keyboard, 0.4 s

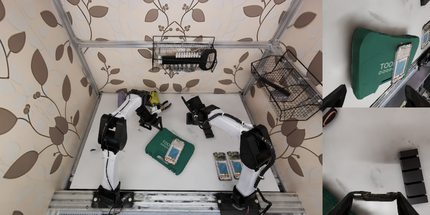R 191 786 541, -2 88 47, 100 4 -4, 63. L -38 774 481, 49 83 -26, 74 -55 -38, 85. Camera 899, 0 77 63, 100 1 0

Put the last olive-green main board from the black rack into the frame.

R> a45 f1 s42 k19 e7 j4 x6 L> x1
